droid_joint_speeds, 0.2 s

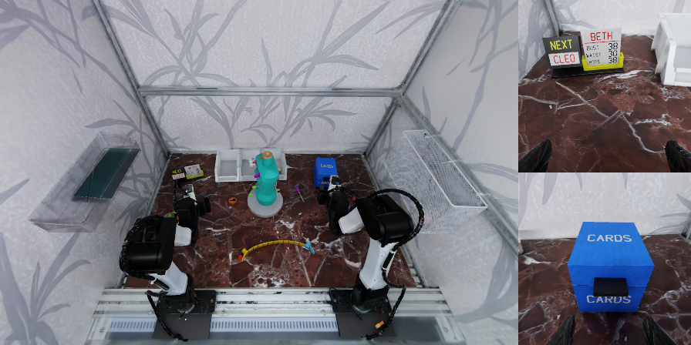R joints 10 112 33 66 16 4, 451 -272 83, 96 -10 -25, -10 -100 0, 54. L joints 3 93 21 49 -10 -2, 385 341 82, 90 18 -40, 19 -98 -2, 89. Camera -120 57 887, 63 -1 -77, 0 -100 1

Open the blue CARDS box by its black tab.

[-0.05, 0.15, 0.27, -0.12, -0.01, 0.01, 0.40, 0.00, 0.00, 0.00, 0.00, 0.00, 0.00, 0.00]
